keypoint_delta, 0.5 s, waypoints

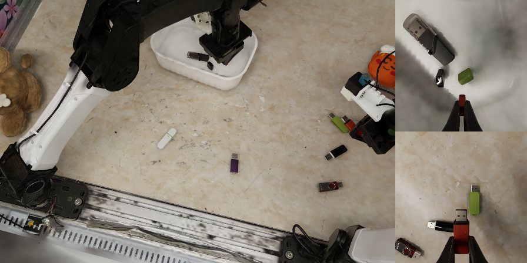R 341 661 291, -23 93 28, 79 1 61, 16. L 68 688 493, 8 100 1, 79 -7 61, 6. Camera 733, 0 92 40, 100 0 0

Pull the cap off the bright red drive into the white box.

R542546471544512492524512463 L500513496481502493490499500
